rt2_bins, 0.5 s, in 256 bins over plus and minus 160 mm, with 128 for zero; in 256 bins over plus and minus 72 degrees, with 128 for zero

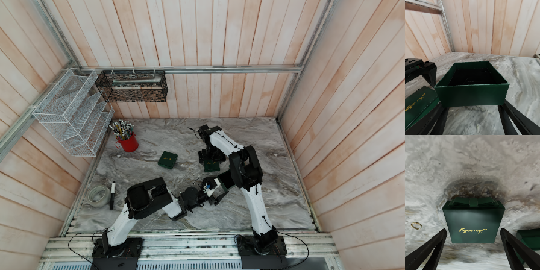R 395 -110 34, -3 -1 -100, 8 -100 1, 93. L 247 -151 69, 50 -86 -9, -87 -49 -9, 79. Camera -116 -65 913, 63 0 -78, -1 -100 -1

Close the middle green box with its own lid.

0 128 128 118 128 128 128 0 128 128 128 128 128 128 49
